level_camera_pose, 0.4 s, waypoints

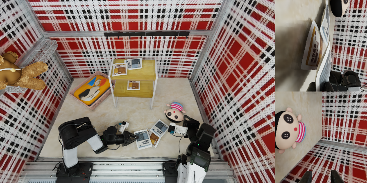R 269 664 336, -2 38 92, -1 -92 38, 25. L -13 830 289, 94 30 17, 29 -96 5, 8. Camera 881, 0 77 63, 100 1 0
R567666334498538592499408538025 L497707322594530517529404505008

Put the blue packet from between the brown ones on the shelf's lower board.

R567666334498538593499407538026 L496706322594530517529405507000
